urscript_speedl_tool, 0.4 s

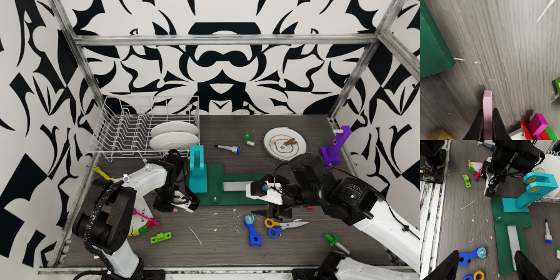R 137 623 289, -70 68 22, 7 -24 97, 64. L -145 861 366, -3 100 -6, -24 -6 -97, 8. Camera 887, 1 78 63, 100 -1 0

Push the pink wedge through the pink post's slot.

speedl(in_tool([0.000, 0.000, 0.000, 0.00, 0.00, 0.00]), a=5) # right
rq_move(74) # right
speedl(in_tool([-0.071, 0.060, -0.089, -0.21, 0.11, -0.82]), a=5) # left
rq_move(255) # left
